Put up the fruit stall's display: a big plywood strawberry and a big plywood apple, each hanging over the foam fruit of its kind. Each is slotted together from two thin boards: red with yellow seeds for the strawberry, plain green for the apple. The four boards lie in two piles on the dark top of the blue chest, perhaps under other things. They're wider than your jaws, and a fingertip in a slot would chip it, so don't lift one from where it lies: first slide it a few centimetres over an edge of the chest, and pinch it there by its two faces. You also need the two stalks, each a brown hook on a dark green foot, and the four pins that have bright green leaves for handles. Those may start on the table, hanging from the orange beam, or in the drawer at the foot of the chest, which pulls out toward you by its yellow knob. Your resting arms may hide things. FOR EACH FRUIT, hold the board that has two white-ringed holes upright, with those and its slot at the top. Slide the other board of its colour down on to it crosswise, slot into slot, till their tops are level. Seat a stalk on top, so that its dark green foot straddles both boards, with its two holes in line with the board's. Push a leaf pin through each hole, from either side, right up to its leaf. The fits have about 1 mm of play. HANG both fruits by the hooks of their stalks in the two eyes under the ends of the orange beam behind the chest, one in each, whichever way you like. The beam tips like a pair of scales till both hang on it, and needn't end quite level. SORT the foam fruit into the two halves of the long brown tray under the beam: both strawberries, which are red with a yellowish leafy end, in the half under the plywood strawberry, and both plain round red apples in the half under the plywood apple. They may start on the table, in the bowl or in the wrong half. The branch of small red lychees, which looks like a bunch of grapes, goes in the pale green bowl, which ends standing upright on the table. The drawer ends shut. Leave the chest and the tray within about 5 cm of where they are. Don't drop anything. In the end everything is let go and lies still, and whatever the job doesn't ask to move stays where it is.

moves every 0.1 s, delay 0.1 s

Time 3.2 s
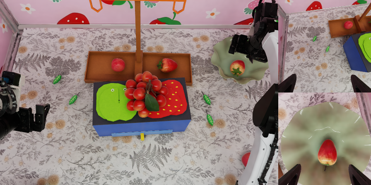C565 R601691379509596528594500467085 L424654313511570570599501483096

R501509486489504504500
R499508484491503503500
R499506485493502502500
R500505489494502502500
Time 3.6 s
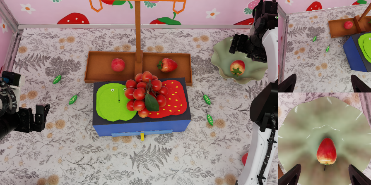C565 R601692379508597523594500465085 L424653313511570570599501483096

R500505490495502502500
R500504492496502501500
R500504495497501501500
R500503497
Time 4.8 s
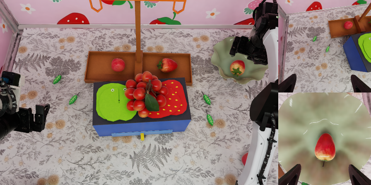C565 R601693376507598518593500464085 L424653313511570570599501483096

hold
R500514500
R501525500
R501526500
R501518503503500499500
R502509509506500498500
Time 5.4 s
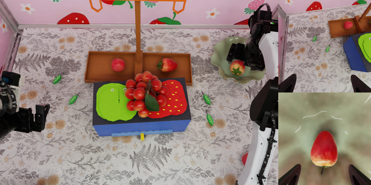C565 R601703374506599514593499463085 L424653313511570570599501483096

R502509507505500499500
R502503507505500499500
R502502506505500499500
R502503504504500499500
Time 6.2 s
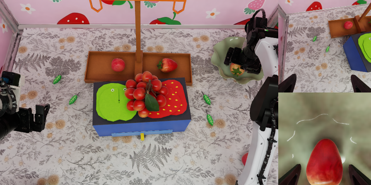C565 R601710376507598517593500463085 L424653313511570570599501483096

R501502501
hold
hold
hold
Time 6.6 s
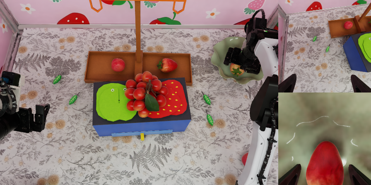C565 R602711377507598518593500463085 L424653313511570570599501483096

R501499499501499499495
R501497499501500499495
R501495501501500499492
R501492502502500499492
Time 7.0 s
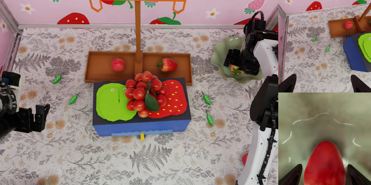C565 R601713376507598517593500463079 L424654313511570570599501483096

R501492502502500499492
R501492502502500499492
R501493501501500499492
R501494500501500500492
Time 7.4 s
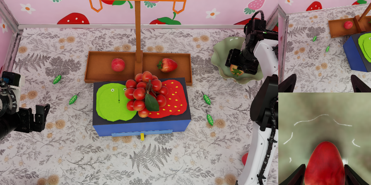C565 R602712377507598518593500463066 L424654313511570570599501483096

R501497500500500500492
R500498500500500500492
R500500499500500500492
R500500499500500500492
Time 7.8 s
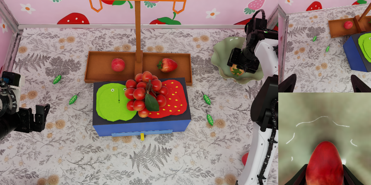C565 R602711377507598518593500463057 L424654313511570570599501483096

R500500500500500500492
R500500499499500500492
R500501499499500500495
R500501499499500500495
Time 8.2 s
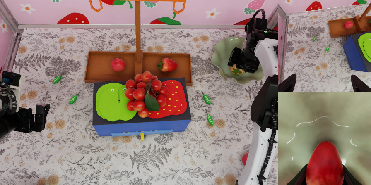C565 R602711377507598518593500463054 L424654313511570570599501483096

R500501500500500500506
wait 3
R499487499
R499474497
R499456497501500500500
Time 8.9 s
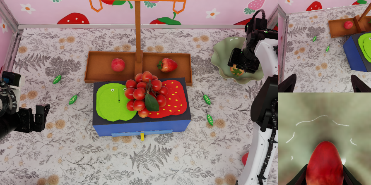C565 R602710376507598517593500463054 L424654313511570570599501483096

R498442497503500499500
R492437495503499499500
R485440491
R473456488499498500500
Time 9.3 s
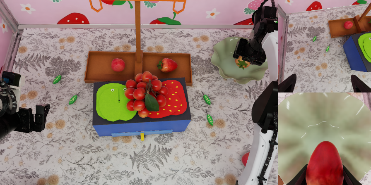C565 R602691377508597523593501463054 L424654313511570570599501483096

R461471486497498501500
R454482485496498501500
R452485488497499501500
R455484491499500501500
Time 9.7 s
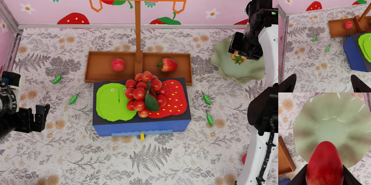C565 R589684374507598521595500468054 L424654313511570570599501483096

R458482492500500501500
R458487493
R456492492500500500500
R456497492
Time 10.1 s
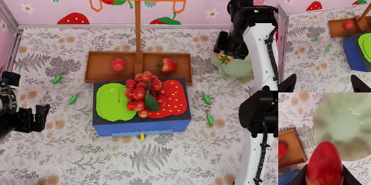C565 R576680372506598521595500470054 L424654313511570570599501483096

R457508491498500500500
R459517490
R461521492498501500500
R462523496
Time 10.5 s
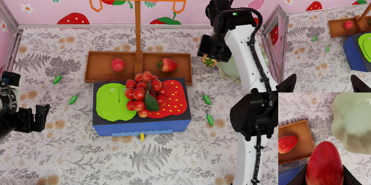C565 R563683369506598518596499473055 L424654313511570570599501483096

R461522499503501501500
R462522500503501501500
R465526502504501501500
R470529504504501501500
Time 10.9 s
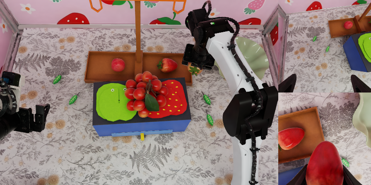C565 R550691366506598517597499475055 L424654313511570570599501483096

R475532504503501501500
R484529507503502501500
R490528509503502501500
R495528508
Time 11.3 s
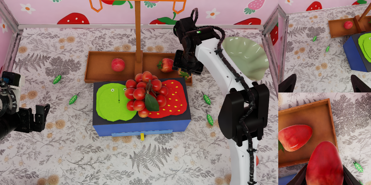C565 R545698366505598518597500475055 L424654313511570570599501483096

R496528506
R497527505
R498527504
R498528502
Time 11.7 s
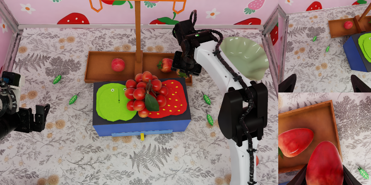C565 R544701367504598521597502474055 L424654313511570570599501483096

R498529502
R499531501497501498500
R499531500497501498500
R500529499497501498500
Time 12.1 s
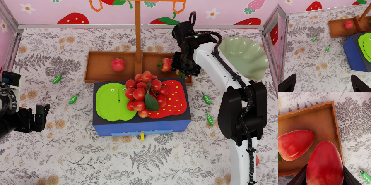C565 R544703368504598522597502474055 L424654313511570570599501483096

R500525499497501499500
R499523499497501499500
R499522499497501499500
R498522498497501499500
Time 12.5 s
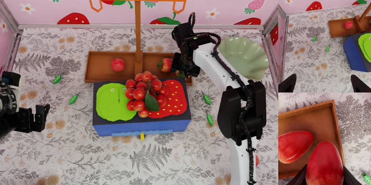C565 R544704368504598522597502474055 L424654313511570570599501483096

R499522498497501499500
R500520497497501499500
R500512498
R499503500
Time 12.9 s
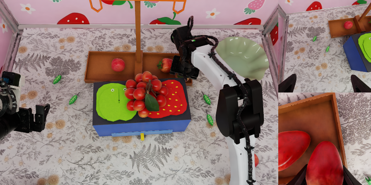C565 R544710368505598519596500473055 L424654313511570570599501483096

hold
hold
R499499500500500499515
R499499500500500499515
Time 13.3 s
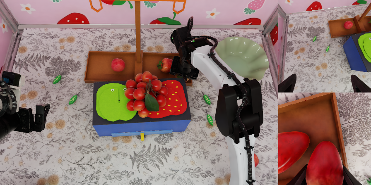C565 R544710368505598519596500473059 L424654313511570570599501483096

R499499500500499500510
hold
hold
hold
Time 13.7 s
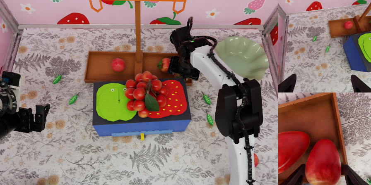C565 R544710368505598519596500473069 L424654313511570570599501483096

R499476497
R499452494
R502431489502499501495
R505419482505498501495
R512415471508498501492
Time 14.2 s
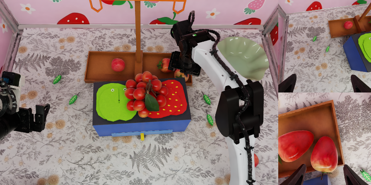C565 R544698367505598519596500473065 L424654313511570570599501483096

R510432478508498501492
R513436476510497502492
R512443470511497500492
R512441461511496500494
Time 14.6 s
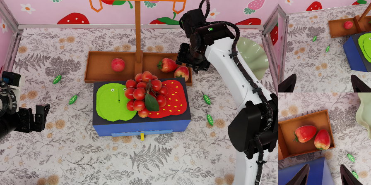C565 R547679359503596528597504475053 L424654313511570570599501483096

R504433456515497500500
R495431453517497499500
R487441446516498498500
R484450444514500497500
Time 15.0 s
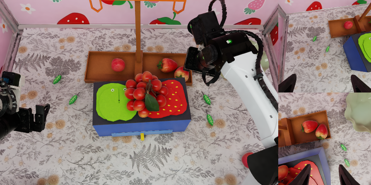C565 R545659345501590543598508481051 L424654313511570570599501483096

R484457444513503496500
R484458446513505496500
R483468455514506496500
R483475465514507495500
